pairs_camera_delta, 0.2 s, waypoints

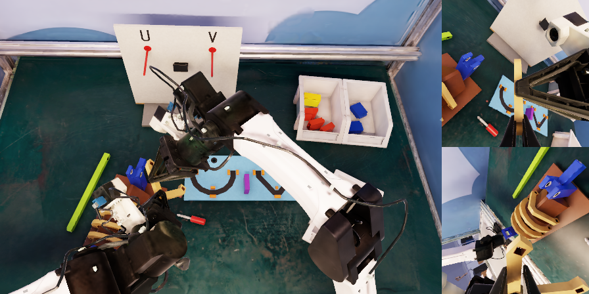R -124 58 713, -72 54 44, 57 11 81, 15. L -119 98 699, 7 -57 82, 73 -53 -43, 8. Camera 859, 3 -48 -88

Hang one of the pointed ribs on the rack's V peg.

R: position x=+0 y=+0 z=+0 rotation rx=-0.1 ry=-0.1 rz=+0.0 grip=-15 | L: grip=-8
